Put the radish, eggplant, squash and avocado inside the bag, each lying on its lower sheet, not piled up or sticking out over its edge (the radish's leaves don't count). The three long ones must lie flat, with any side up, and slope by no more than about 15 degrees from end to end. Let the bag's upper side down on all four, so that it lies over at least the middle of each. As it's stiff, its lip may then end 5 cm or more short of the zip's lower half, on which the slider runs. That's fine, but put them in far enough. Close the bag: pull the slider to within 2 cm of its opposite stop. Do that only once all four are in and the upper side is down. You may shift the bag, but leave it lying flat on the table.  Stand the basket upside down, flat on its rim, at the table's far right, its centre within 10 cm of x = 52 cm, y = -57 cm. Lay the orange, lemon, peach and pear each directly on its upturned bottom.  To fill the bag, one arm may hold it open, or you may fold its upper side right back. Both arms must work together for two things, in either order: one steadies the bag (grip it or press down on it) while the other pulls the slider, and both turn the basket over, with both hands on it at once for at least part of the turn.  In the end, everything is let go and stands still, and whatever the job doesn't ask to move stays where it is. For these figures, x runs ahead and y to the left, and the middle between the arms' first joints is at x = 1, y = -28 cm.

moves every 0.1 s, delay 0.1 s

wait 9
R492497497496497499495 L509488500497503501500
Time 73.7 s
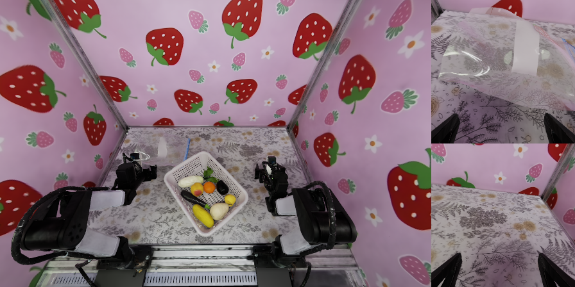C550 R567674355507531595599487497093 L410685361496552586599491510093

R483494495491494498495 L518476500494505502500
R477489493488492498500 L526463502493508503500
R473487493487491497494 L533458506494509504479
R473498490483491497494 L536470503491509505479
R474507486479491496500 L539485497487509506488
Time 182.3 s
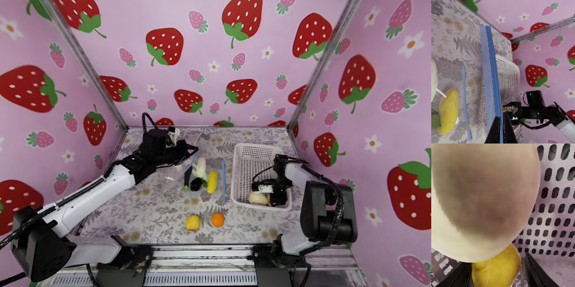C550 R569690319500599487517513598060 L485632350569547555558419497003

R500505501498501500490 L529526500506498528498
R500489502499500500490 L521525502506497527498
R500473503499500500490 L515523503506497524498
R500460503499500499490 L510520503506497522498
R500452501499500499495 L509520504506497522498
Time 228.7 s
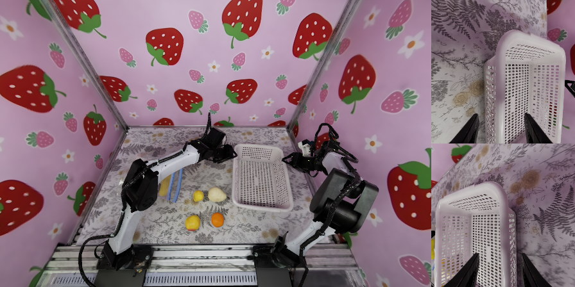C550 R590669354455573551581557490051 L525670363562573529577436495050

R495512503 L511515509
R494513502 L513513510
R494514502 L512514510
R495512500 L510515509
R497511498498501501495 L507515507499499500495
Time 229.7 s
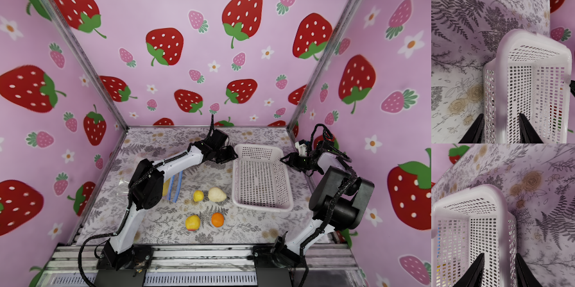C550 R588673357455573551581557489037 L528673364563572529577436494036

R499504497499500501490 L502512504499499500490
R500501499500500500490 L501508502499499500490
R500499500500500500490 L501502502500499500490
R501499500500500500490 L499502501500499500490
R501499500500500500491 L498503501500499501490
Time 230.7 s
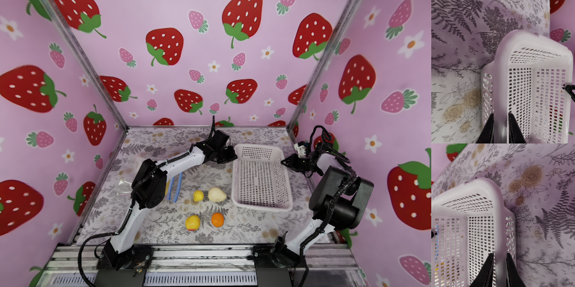C550 R588674356455574550581558489015 L530675365563572529576435495015

L499504498
L499504499
R500481501505499500500 L499486499504501500500
R500464501510497501500 L499468500510503499500
R499447501515496501500 L499452502515505498500
R497431502520494501500 L497435504520506497500
R496420503525494501500 L497423505526509496500
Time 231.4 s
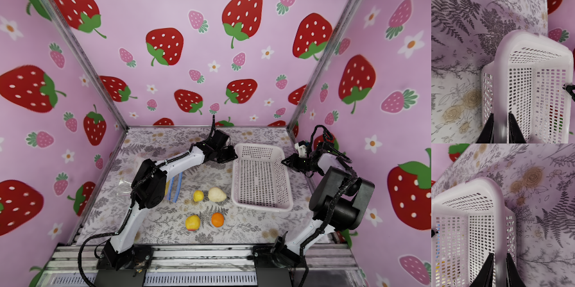C550 R588672356454573551581558491015 L530672366564570530575435492015

R495416505529493501500 L496419506529510496500
R495423504531492500500 L496425505531513496500
R494429503532491499500 L497431504532515497500
R493436504533490497500 L497437504533516497500
R493440504534490495500 L497440504533517498500
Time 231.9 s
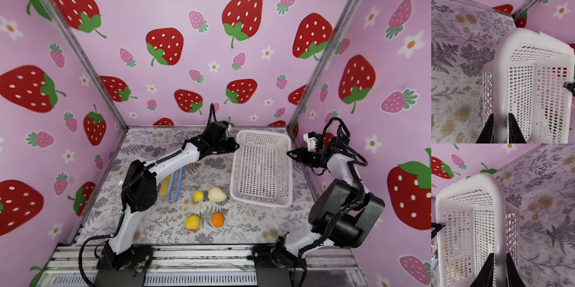C550 R588652356452559565580559506015 L531653370570557542570436469015

R493445503534491493500 L497445503533519498500
R494448502535491491500 L498447501534520498500
R494451502536491489500 L498451500535520497500
R494453502536492487500 L498452499535520497500
R496457503536492485500 L499454497536520497500
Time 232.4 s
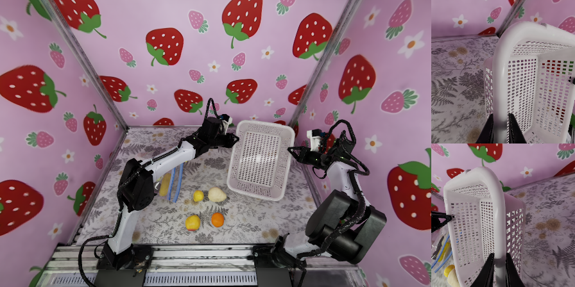C550 R585644356449543575581553525014 L530646375577543546564448443015

R497459503536493483500 L501456496537521497500
R498457503537494480500 L501455495538521497500
R499455503537495478500 L501455494539520497500
R499453502537495476505 L502456494540520497500
R500452502537496474500 L502458494540519497500
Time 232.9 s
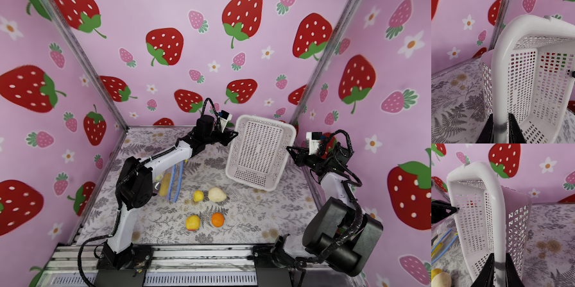C550 R583640356448527581583537541014 L529640378585528546553467422015

R499458501536497473500 L502465493540518498500
R499464500534497472500 L502474494540518498500
R499472500533497471500 L502483493540517498500
R500476501533497470500 L501490493540516498500
R500483501533498469500 L500497491540515499500
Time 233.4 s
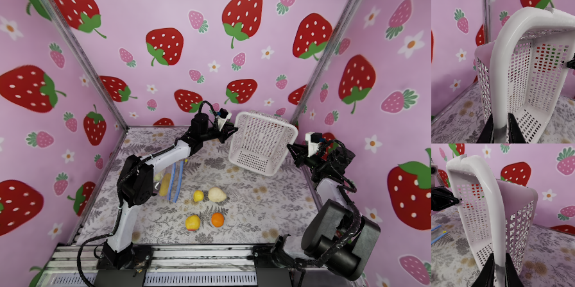C550 R582636357448515584585509551013 L528634380591510539540493409015

R500489502532498469500 L500502490541513500500
R501497502531499469500 L499510490541511500500
R501501503531499469500 L499515490541510500500
R500508502529499469500 L499521491541510502500
R500513502526498470500 L499525491540510503500
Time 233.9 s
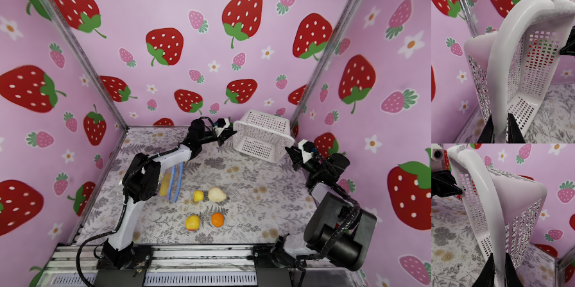C550 R582639357446507584580472553012 L528640380595496530530525408014

R500518501524498471500 L499527490539510505500
R499521500522497472505 L498527491538510505500
R499524499522497472500 L499529491537509505505
R499527499521497472500 L499531492536509505500
R501531498520498473500 L499533493535509505500
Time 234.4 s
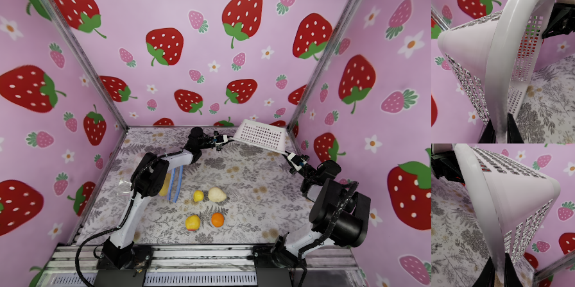C550 R581650357444505582563438547011 L527654380598493517518559421011

R501535498520499474500 L500535494534509505500
R500537497519498474500 L499538494533509507505
R499537497519497474500 L499542493533509508500
R499526496515497479500 L499531492525508506500
R498527496514498480500 L499533492524508507500
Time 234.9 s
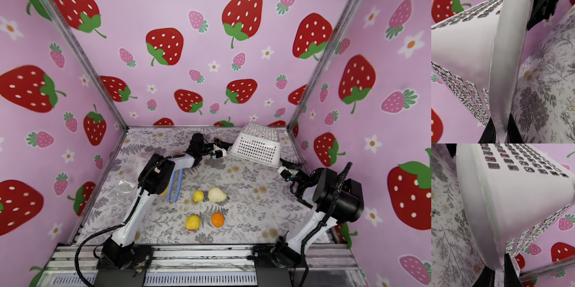C550 R581664358444506583544418536011 L526668381599495510510581443012

R498531495514498480500 L499536492523508508500
R498527496512498483500 L499533493520507507500
R498528496512499483500 L500533494519506507500
R499527496511499484505 L500531494517506507505
R500523499504500488514 L501526496514506509514
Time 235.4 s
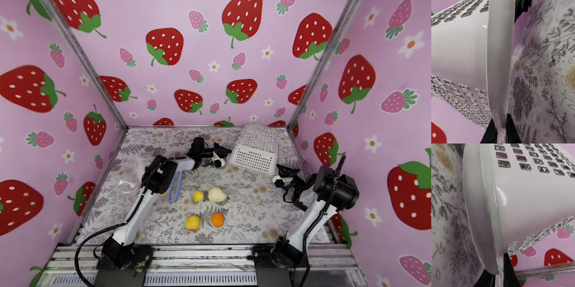C550 R581677356445508583523406524010 L525683380600501505500595468009

R502516501496501492513 L502520497511505511514
R504509504490501496521 L503511498509505513522
R506505506487502497512 L503503499510505512513
R506504507486502497517 L502503499508504513517
R504508505485502498510 L502502498506503513511
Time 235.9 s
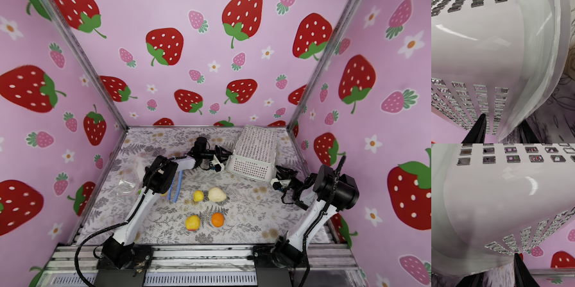C550 R582683357446518582516406530037 L524692381599514502486597482036

R501510503486502500511 L501501497504502512512
R500508502487502500506 L500500497503501511506
R507503498492501500500 L492498500501501508500
R514498495495501499500 L484498503499500506500
R520495493497501501500 L478493505496500504500
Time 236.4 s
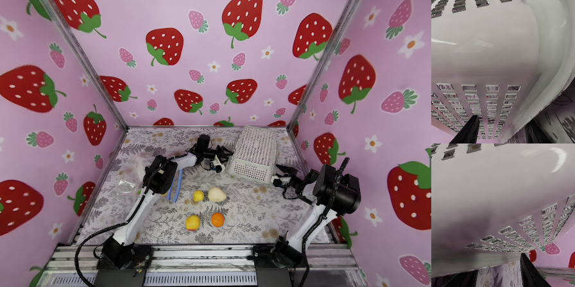C550 R583687358447530579516411543050 L525694381597524501476597491049

R524492490497501502500 L473490507493499503500
R520482490494503508500 L472481507486497502500
R513474491492503513500 L475472505481495501500
R506466492490503517500 L481464501476495500500
R506463493489504520500 L487455497475495499500
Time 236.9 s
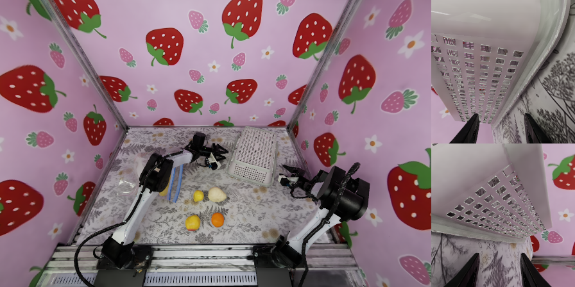C550 R591684356450533580521415549050 L517694385596528503473595481050

R503472494491503517500 L493457495482498498500
R499482494494502513500 L497458495490500497500
R496490495496500509500 L499462495495502497500
R497491496498500507500 L500466495498502496500
R498490497500499505500 L500466496499503496500
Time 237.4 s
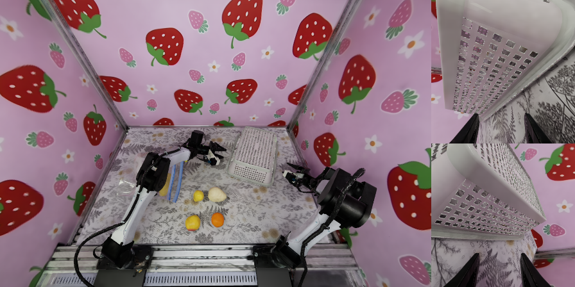C550 R593679355449534579533423554050 L514692385595531503473589463050

R498490498501499504500 L500465496501503496500
R499490498 L500467497502503496500
R501491499 L500473498502502497500
R501494500 L500485498
R501498500
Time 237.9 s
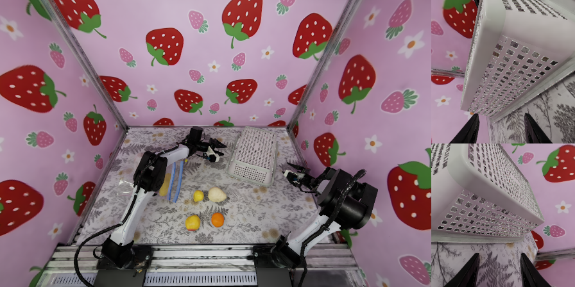C550 R593677355447532579536424555050 L515682384596527502475590464050

L500508499
L500509499
L500509500
L500508500
L500508500
L500508500
L500507500
L500508500
L500507500
R501488497493505500500 L493495498495493502500
R501476495487510500500 L486482496491487503500
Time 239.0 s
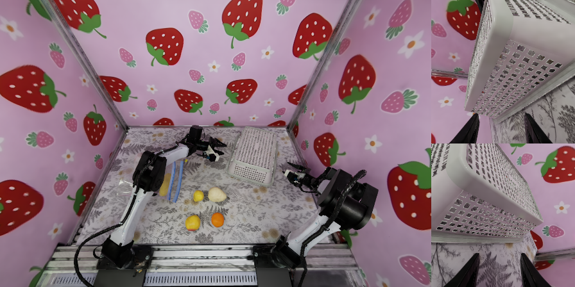C550 R593676354447531579537425555050 L515682384596527501475590463050

R501465492481514500500 L481466495488481504500
R501463491477516501500 L481436502493478502500
R501484493479513503500 L489431510501482499500
R494495490476514505500 L486436509500482500500
R489500487473515506500 L481451505495480502500
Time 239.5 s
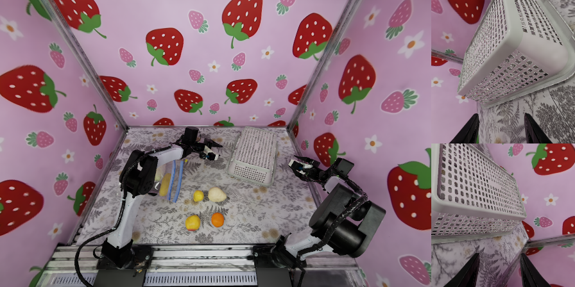C550 R594659353458542581542431558050 L508675379593534513478580445050

R479493484472516506500 L473463498490477503500
R474485483474517505500 L469461496489475503500
R467492481475516507500 L469461497491476501500
R464502480475516508500 L469463498492478498500
R468509482477515508500 L473471499493481497500
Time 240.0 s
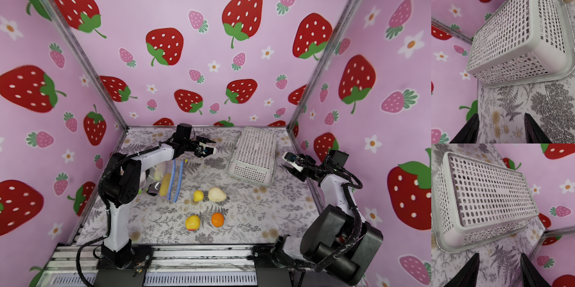C550 R583652348465559573555450567050 L499666376586542529490570430050

R467512482478515508500 L472478498493481497500
R466513481478515507500 L472479497494482497500
R464514480479515507500 L472477496496482496500
R464513480479515506500 L471474496497482495500
R466513481480516506500 L471473497498482495500
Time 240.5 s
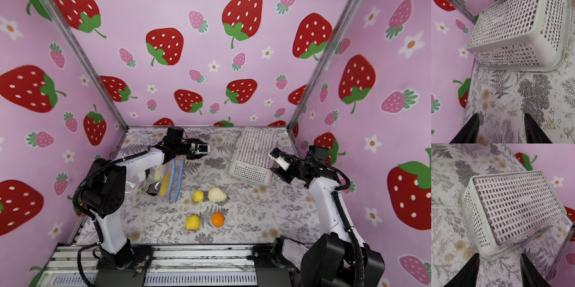C550 R566651342465570562566471570050 L488665371579548539506558419050

R467513482480516505500 L471473498499482495500
R468513484481516505500 L471473498499482495500
R468513485481517505500 L470475497499482495500
R469511487483517504500 L471476497499482495500
R469511489486511500507 L469477496498482495500
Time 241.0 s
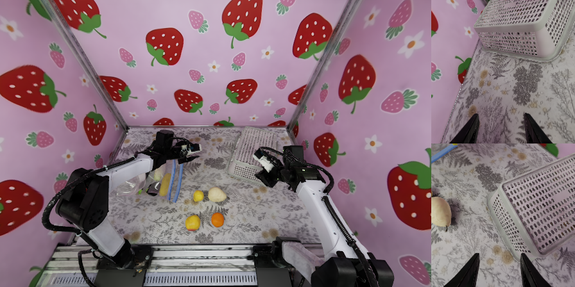C550 R549655335464580548574493567050 L477663366571551549524548416050

R468510491489505496507 L467478495497481496500
R474508495493501494500 L469480496497483496500
R473512497494496492509 L468482494496482497500
R472515497494493490509 L466485492494481496500
R475514498496492490505 L470487492495483497500
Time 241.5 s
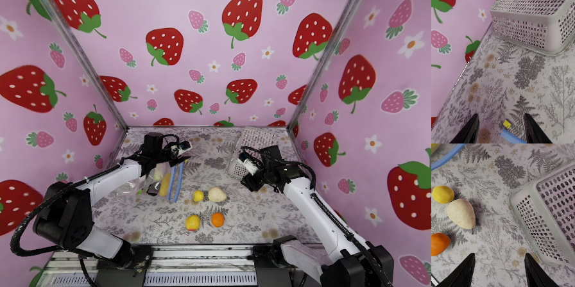C550 R534658329464586535572502569063 L466660363562553558542539418050

R473515499496490490509 L468487492494483497500
R471517498497489489509 L467487491494482497500
R472516499497489490500 L469489491495484498500
R471518498497488489508 L468489490494483498500
R470519498497487489508 L467490489494482498500
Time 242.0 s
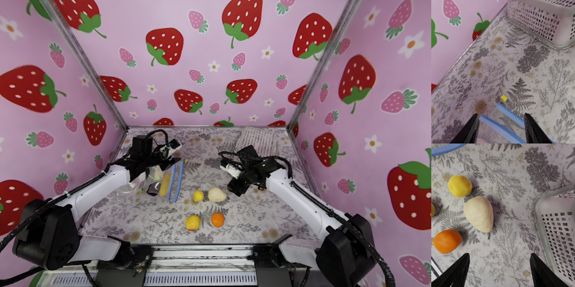C550 R520663327467592521559502581076 L454658358552558563559528425050

R472517499499488490505 L469491490494484498500
R471519497498486489509 L467492489494483498500
R470520496498485489509 L466491488493482498500
R471518498498486490505 L469492489494484498500
R483515499500491492500 L465492487492482498500
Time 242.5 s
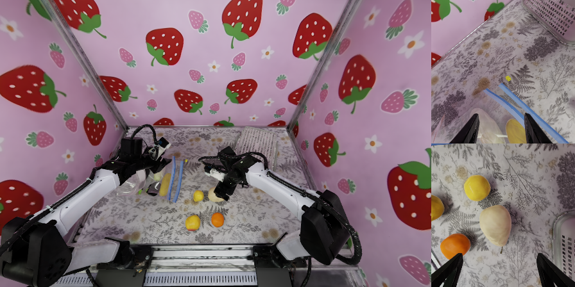C550 R507669325472595510543503590090 L443657354541564565574518435050

R497510501501496493500 L461493485491480498500
R502505502502498495500 L459493483490479498500
R502505503502498495500 L463490485492481498500
R501505503502498496500 L469488488494484499500
R501505503503498496500 L479487494497489500500
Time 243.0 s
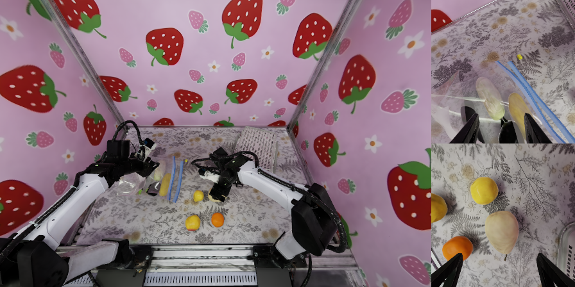C550 R504670324474596507539504592090 L430658347529573562588506452050

R501505502502499496500 L482484497500491500500
R500504502501499497500 L484481499501492500500
R500503502 L483480500502492501500
L485479501503493501500
L487480501504494501500
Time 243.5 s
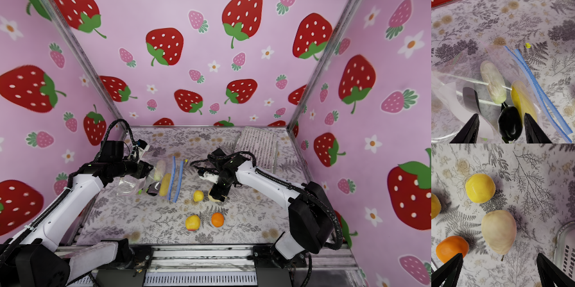C550 R504672325478597508538501593090 L424658344524578558592500462050

L487481501504494502500
L487480502504494502500
L487480502503495502500
L489480504504496502500
L492481505505497502500
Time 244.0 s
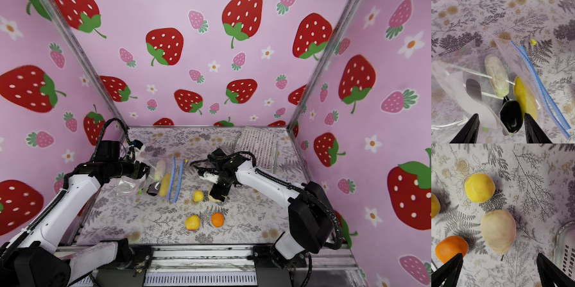C550 R504672325478597508538501593090 L421658342522580556594498467050

L495483505506498502500
L495483506506499502500
L495483506506499503500
L496483506506499503500
L496484506506499503500
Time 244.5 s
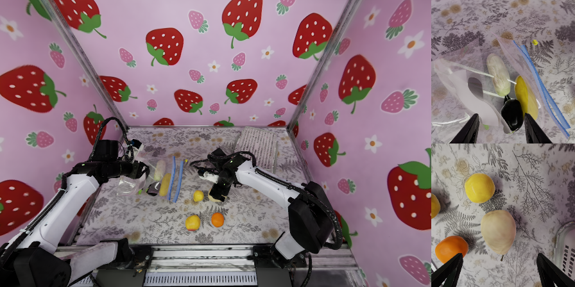C550 R504672325478597508538501593090 L420657342520580557595498469050

L498488504505500502500
L499494503
L500498502
L500500502
L500499502
